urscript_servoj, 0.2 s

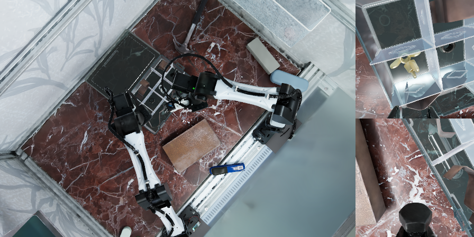R joints 26 106 88 -65 -12 -36, 320 -112 119, 2 25 -97, 89 -44 -10, 15. L joints -27 136 132 -77 8 -19, 431 57 104, 6 -19 -98, -16 -97 18, 26. Camera 265 17 1157, 5 -5 -100, -74 -67 0
servoj([0.4548, 1.8420, 1.5295, -1.1328, -0.2163, -0.6354]) # right
rq_move(214) # right
servoj([-0.4648, 2.3812, 2.3065, -1.3370, 0.1480, -0.3313]) # left
rq_move(185) # left

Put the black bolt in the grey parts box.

servoj([0.3633, 1.9369, 1.6810, -1.1862, -0.2374, -0.5580]) # right
rq_move(255) # right
servoj([-0.4903, 2.3398, 2.2483, -1.3127, 0.1546, -0.2080]) # left
rq_move(186) # left
